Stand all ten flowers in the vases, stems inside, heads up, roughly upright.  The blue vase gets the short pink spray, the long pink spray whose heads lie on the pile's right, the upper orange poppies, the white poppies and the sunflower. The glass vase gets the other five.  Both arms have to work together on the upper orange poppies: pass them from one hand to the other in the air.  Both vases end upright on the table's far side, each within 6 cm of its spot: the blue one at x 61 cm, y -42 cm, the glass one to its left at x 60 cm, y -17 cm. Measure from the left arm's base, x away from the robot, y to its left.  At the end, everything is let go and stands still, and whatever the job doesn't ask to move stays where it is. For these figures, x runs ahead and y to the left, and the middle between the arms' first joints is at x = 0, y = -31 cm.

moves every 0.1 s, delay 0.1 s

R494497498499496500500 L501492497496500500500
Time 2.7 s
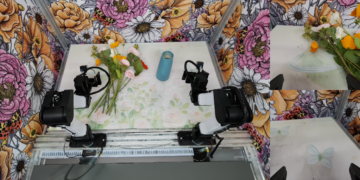C561 R587696395517529594599496484095 L424698392501532595600495501095

R488494496497492500500 L503484493491500501500
R479489492495487500500 L505470489486500502500
R473483490495483500500 L506459489482500502500
R468483489493480500500 L510464485475501503500
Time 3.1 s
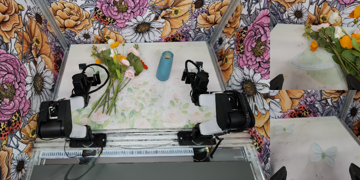C561 R583694393509532594600496492095 L425687390500536593600496501095

R464485489491477500500 L511477477468501503500
R461487489489476499500 L517492471464502504495
R460488487488475499500 L521497467463502504495
R459490485488475499500 L528500466464503504486
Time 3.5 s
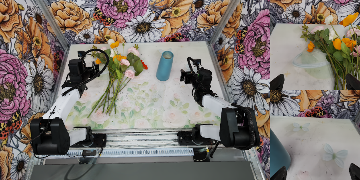C561 R573687390489538592599496514095 L431674388502557582600498499091

R460490484488475500500 L532500467466503504488
R461490483488476500500 L535505469467503504482
R464489483489477500500 L535507469468502504488
R472491486492482500500 L523506474475501504494
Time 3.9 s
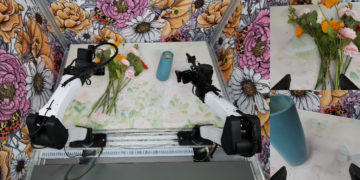C561 R563683386469547583593498536095 L445672383506578562600500491068

R477493487493484500500 L522503475477500504489
R479493488494486500500 L524500475478501504489
R482491490496488500500 L523498479481501503494
R486492493498492500500 L522498480482501503489
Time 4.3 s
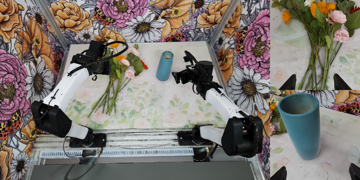C561 R557682383459551576588500547095 L456671379507588546599500487057

R491496495499495500500 L516499479483500503489
R494496497500496500500 L517498481484501503494
R495494498 L515499482486501503500
R496494499 L509499484488500502500
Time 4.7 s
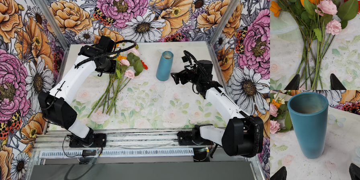C561 R556682382457553574587501550095 L462671377505593535599500485047

R496494499 L507500485490500502493
R497493500 L506499486491500501493
R498494500 L507498487491501501500
R498495500 L508498488491501501500
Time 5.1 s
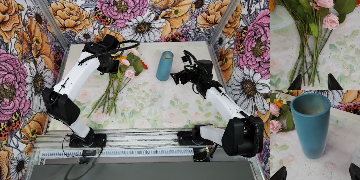C561 R555681382456552573586501551095 L464671375505596529599500484040

R499498499 L508498488491501501500
R499498499 L508499487491501501500
L505499488493500501500
L502499489494500501500
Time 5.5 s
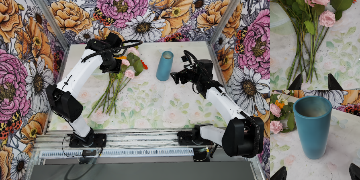C561 R555681382456552573586501552095 L467670374505597525598499483040

L500499490495500501500
L500499491496500501500
L500499492496500501500
L500499492496500501500
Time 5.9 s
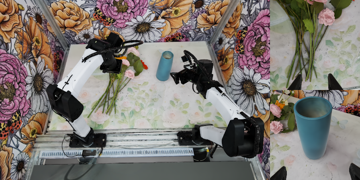C561 R555681382456552573586501552095 L467670373505597523598499483040

L500499494497500501500
L499500495
L499501497
hold
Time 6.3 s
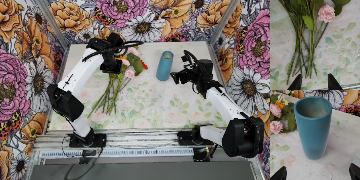C561 R555681382455552573586501552095 L467670372504598521598500483040

hold
hold
hold
R495502509 L500511504
R488503517 L500521508500502500500
